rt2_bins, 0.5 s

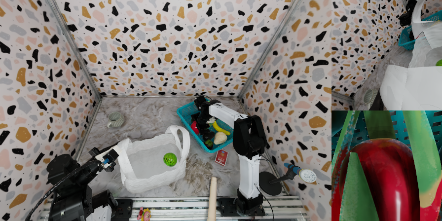R 423 -164 44, 10 7 -99, -94 -31 -12, 97. L 184 234 302, 82 -55 -17, -53 -62 -58, 7. Camera -54 60 794, 64 -2 -77, -1 -100 1

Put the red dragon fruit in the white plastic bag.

0 127 128 127 128 129 128 103 128 128 128 128 128 128 255
